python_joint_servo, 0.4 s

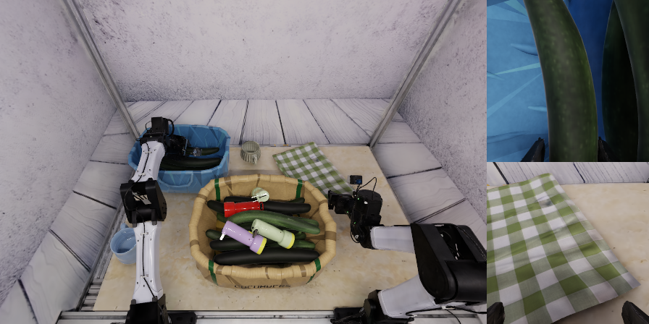R joints -3 90 24 38 -1 1, 395 -328 80, 89 -6 -44, -7 -100 -1, 88. L joints 6 155 149 -49 24 109, 642 299 91, 57 -35 -74, -71 23 -66, 37. Camera -70 61 803, 66 -1 -75, -3 -100 -1
right.servo_j([-0.057, 1.575, 0.426, 0.671, -0.010, 0.019])
right.gripper.move(0.088)
left.servo_j([0.100, 2.700, 2.606, -0.857, 0.417, 1.901])
left.gripper.move(0.037)

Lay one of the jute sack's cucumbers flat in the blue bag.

left.servo_j([0.098, 2.700, 2.598, -0.856, 0.410, 1.904])
left.gripper.move(0.049)
